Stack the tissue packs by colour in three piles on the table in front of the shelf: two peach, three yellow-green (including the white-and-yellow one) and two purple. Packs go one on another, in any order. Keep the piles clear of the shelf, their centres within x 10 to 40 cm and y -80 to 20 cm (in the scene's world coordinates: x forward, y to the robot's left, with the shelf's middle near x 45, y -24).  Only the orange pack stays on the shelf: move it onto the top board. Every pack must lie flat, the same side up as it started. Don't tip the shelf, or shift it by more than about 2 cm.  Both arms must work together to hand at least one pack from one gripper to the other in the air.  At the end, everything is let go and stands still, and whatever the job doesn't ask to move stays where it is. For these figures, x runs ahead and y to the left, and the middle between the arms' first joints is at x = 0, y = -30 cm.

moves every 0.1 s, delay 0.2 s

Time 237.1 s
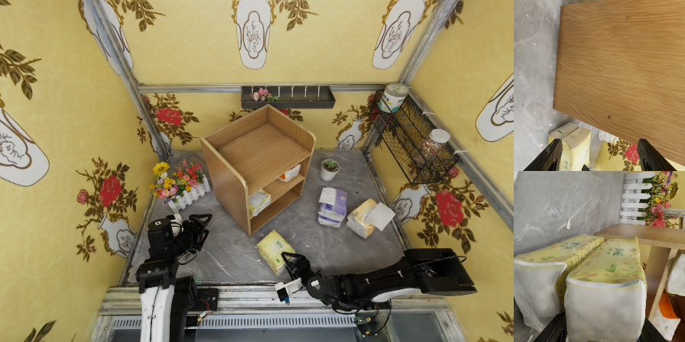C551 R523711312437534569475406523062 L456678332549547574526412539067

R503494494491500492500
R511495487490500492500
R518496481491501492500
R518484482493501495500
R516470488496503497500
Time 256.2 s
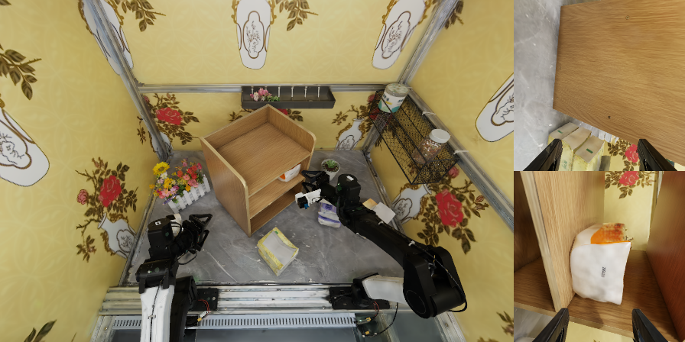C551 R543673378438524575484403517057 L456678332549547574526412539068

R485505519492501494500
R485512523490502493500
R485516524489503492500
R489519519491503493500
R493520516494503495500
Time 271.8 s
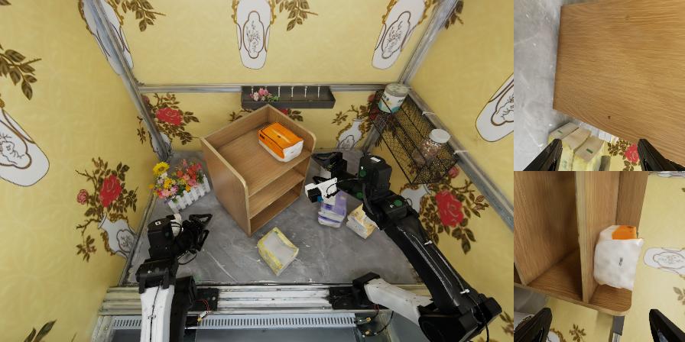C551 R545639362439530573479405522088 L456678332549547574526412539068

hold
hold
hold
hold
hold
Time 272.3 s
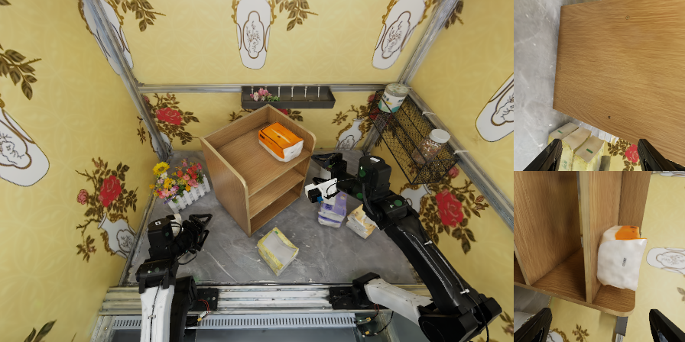C551 R545640362439531573480405523088 L456678332549547574526412539068

hold
hold
hold
hold
hold
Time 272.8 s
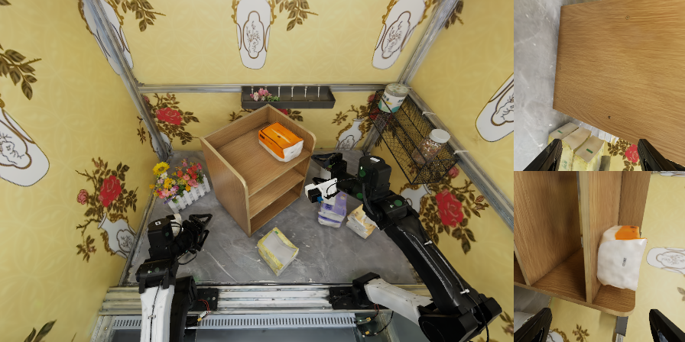C551 R545640362439531573480405523088 L456678332549547574526412539068

hold
hold
hold
hold
hold
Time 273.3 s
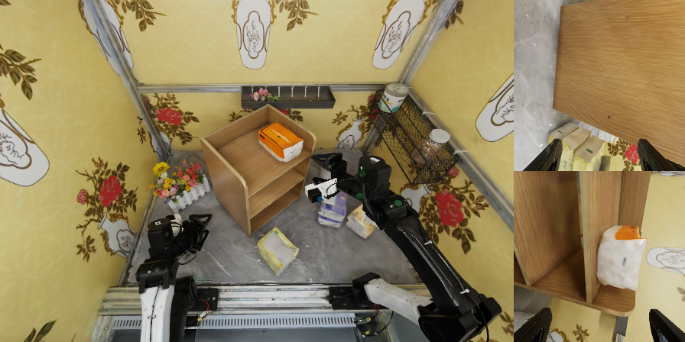C551 R545640362439531573480405523088 L456678332549547574526412539068

done
